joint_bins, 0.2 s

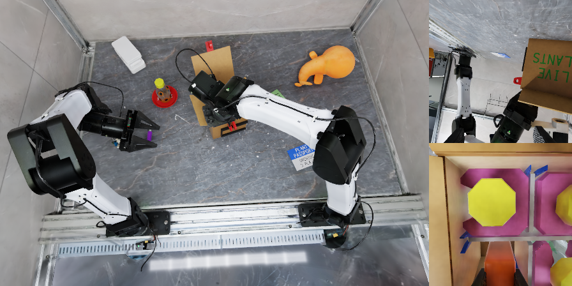R joints 51 119 100 -56 11 33, 320 32 108, 30 7 -95, 27 -96 2, 24. L joints 16 106 67 -91 55 -56, 247 233 147, -12 -89 -43, 98 -4 -19, 57. Camera -21 53 804, 34 0 -94, -5 -100 -2

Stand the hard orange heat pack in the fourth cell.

128 128 126 130 128 128 1 128 128 128 128 128 128 156
